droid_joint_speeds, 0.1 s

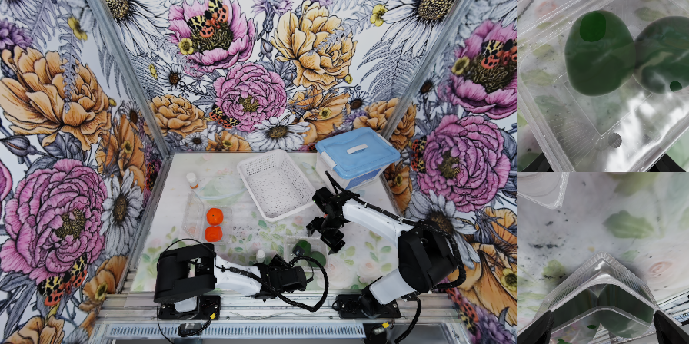R joints 27 91 59 -63 -12 74, 200 -165 75, -17 14 -97, -75 -66 3, 88. L joints -82 97 41 -1 -27 -31, 125 -45 35, 52 -43 -74, -66 -75 -4, 71. Camera -120 74 891, 64 0 -77, 0 -100 0

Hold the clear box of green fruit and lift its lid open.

[0.06, 0.39, 0.43, -0.44, 0.11, 0.06, 0.08, 0.00, 0.00, -0.01, 0.01, -0.01, -0.01, 0.31]
